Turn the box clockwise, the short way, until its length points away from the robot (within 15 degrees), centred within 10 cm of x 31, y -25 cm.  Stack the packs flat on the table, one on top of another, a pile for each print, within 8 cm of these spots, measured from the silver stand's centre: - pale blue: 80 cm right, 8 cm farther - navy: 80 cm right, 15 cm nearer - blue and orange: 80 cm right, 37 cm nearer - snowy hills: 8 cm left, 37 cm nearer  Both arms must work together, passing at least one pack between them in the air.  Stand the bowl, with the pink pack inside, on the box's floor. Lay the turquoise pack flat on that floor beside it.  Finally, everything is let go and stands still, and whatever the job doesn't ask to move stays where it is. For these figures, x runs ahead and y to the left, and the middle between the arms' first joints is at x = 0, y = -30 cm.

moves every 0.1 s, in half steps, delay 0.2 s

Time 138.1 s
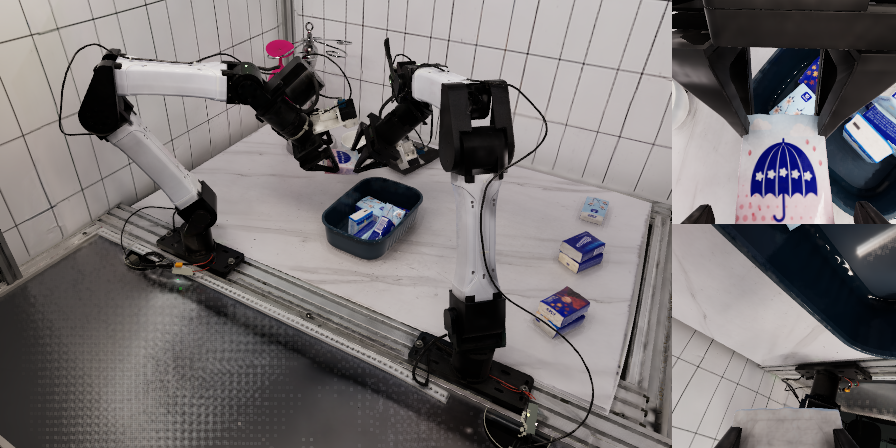C536 R511639494436575515514530406043 L500634490559573534516531406075

L504518505
L500514503
L498514503
L498514503
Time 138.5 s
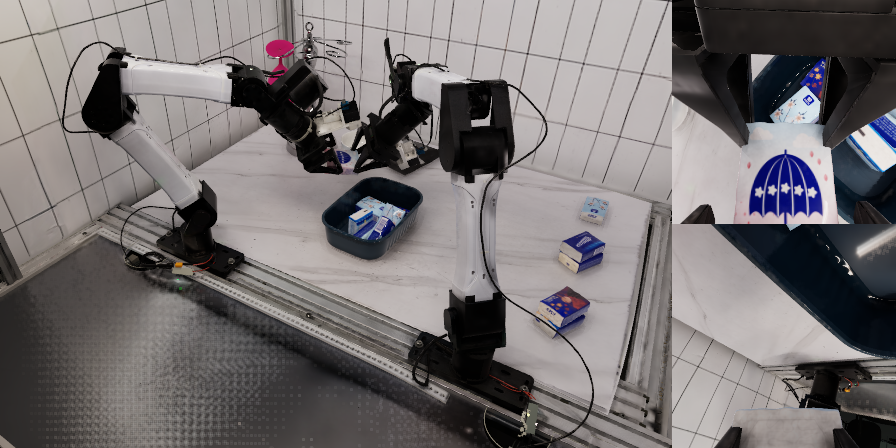C536 R511639494436575515514530406043 L502635491560572535517531406075

L496514502
L497512500
L498506499
hold
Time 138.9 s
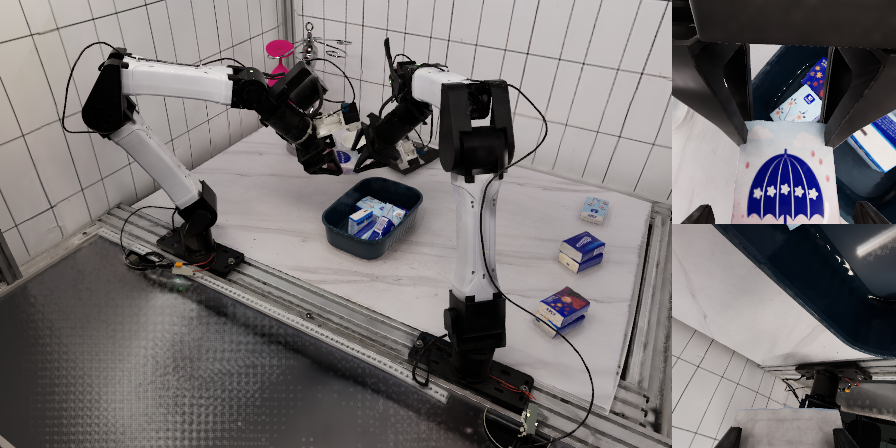C536 R511639494436575515514531406043 L502637491559573535517531407075

hold
hold
L500500500500500500460
L500500500500500500460
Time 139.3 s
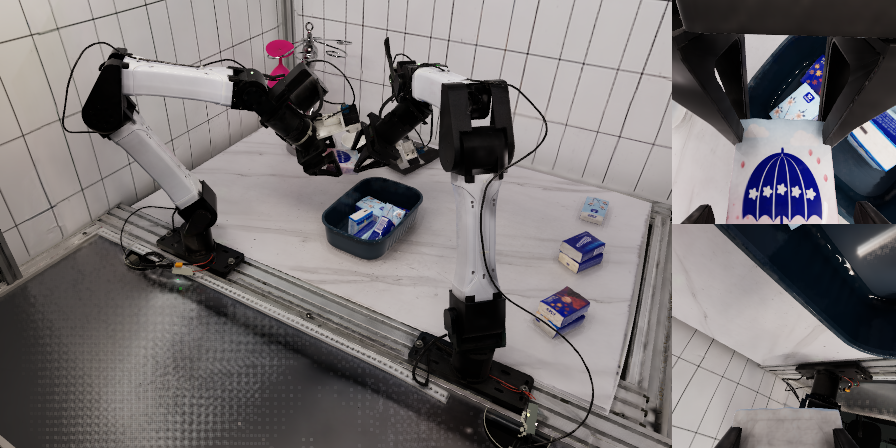C536 R511639495436575515514531406043 L502637491559573535517531407075

L500500500500500500478
L500500500500500500492
L500500500500500500492
L500500500500500500492
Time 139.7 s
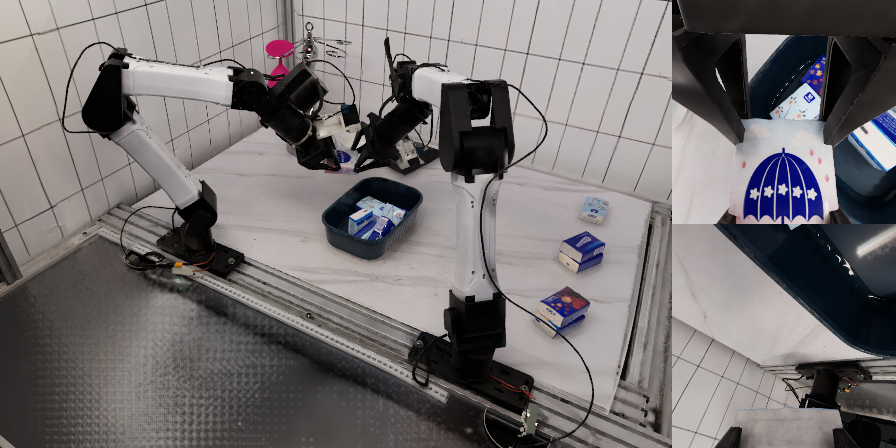C536 R511639494436575515514531406043 L502637491559573535517532407043

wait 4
R500500500501500498526
R500500500501500498526
R500500500502500501518
hold
hold
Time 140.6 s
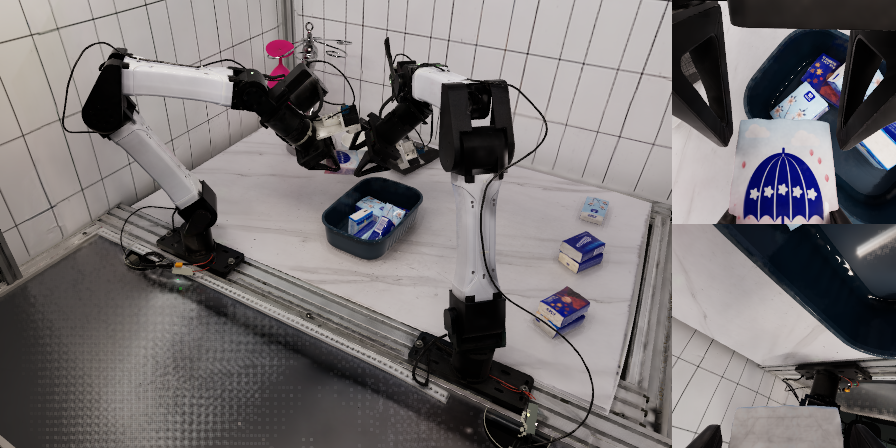C536 R511639494436576515514531406067 L501637491559573535516532407043

hold
R516482495
R533464490
R545452487506490495500
R548446486516478492500
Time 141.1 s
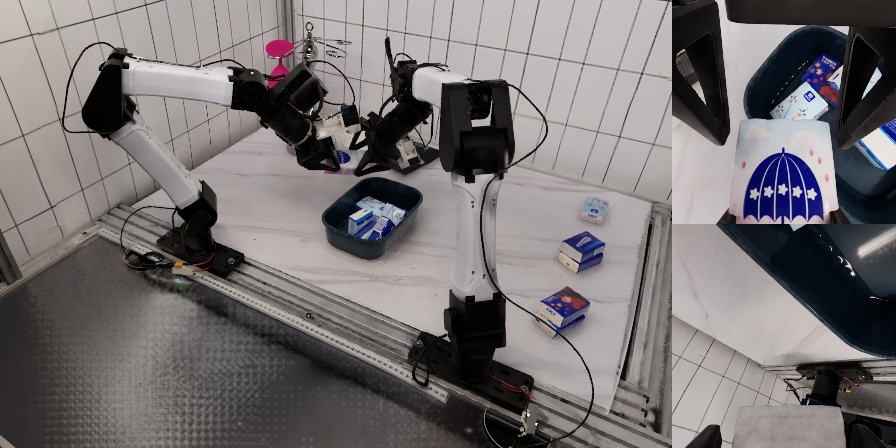C536 R512638495436575516514531406067 L501637491559573535516532407043

R532464484523464487500 L495504529496490499490
R518490483524456485500 L488508559493482500490
R508504483515464487500 L490508556493482500490
R506514489515468487500 L495510556490482500490
